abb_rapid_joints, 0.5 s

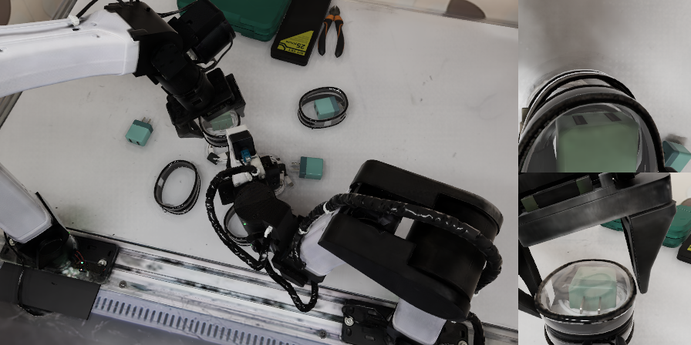R joints 70 107 26 69 39 7, 229 34 101, 85 50 -14, 51 -86 1, 10. L joints -36 95 70 -49 8 -71, 274 75 99, 14 -26 -95, 54 -79 30, 77. Camera -85 -81 698, 42 10 -90, 22 -98 0
T_ROB_R: MoveAbsJ [70.0,106.9,26.1,69.2,39.1,6.9], vmax, fine, tool0;
T_ROB_R: g_MoveTo 10.0;
T_ROB_L: MoveAbsJ [-36.5,95.5,69.6,-49.3,7.7,-71.2], vmax, fine, tool0;
T_ROB_L: g_MoveTo 77.4;

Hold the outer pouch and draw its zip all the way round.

T_ROB_R: MoveAbsJ [64.2,104.1,21.7,72.8,22.3,3.0], vmax, fine, tool0;
T_ROB_R: g_MoveTo 4.3;
T_ROB_L: MoveAbsJ [-30.5,93.2,65.4,-44.8,20.9,-41.3], vmax, fine, tool0;
T_ROB_L: g_MoveTo 66.6;
